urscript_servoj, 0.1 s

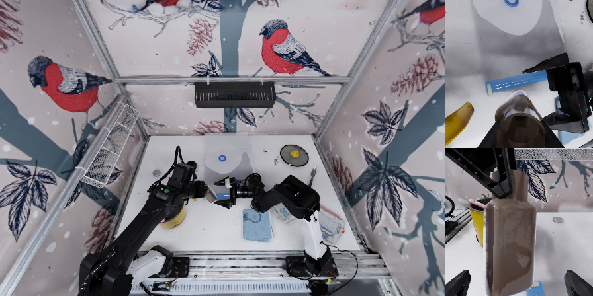R joints 38 125 49 73 -52 -2, 283 89 106, -2 100 -1, 100 2 -2, 90. L joints -23 65 53 -40 12 -24, 270 152 178, 47 -41 -78, -15 -91 39, 39. Camera -98 64 897, 64 0 -77, -1 -100 0
servoj([0.6692, 2.1808, 0.8631, 1.2821, -0.9096, -0.0264]) # right
rq_move(1) # right
servoj([-0.3955, 1.1350, 0.9251, -0.6952, 0.2046, -0.4147]) # left
rq_move(146) # left

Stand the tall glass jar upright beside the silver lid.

servoj([0.5962, 2.0736, 0.6825, 1.3730, -0.8520, -0.0273]) # right
rq_move(0) # right
servoj([-0.3938, 1.1317, 0.9348, -0.6694, 0.2046, -0.4176]) # left
rq_move(255) # left
